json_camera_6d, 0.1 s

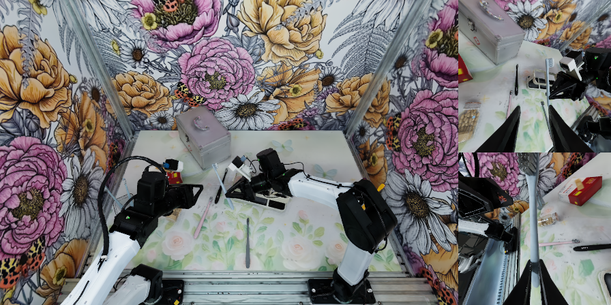R 1 146 817, -91 36 21, 14 -23 96, 12. L -111 117 754, 55 -20 81, 81 -8 -58, 43. Camera 883, 0 -65 -76
{"right": {"position": [0.001, 0.146, 0.817], "rotation": [-0.391, -0.906, -0.159, 0.136, -0.228, 0.964], "gripper": 0.012}, "left": {"position": [-0.111, 0.117, 0.754], "rotation": [-0.180, -0.976, -0.122, 0.813, -0.078, -0.577], "gripper": 0.043}}

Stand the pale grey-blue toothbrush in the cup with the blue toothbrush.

{"right": {"position": [-0.035, 0.139, 0.806], "rotation": [-0.309, -0.909, -0.279, 0.013, -0.297, 0.955], "gripper": 0.000}, "left": {"position": [-0.091, 0.095, 0.753], "rotation": [-0.196, -0.968, -0.159, 0.789, -0.059, -0.612], "gripper": 0.044}}
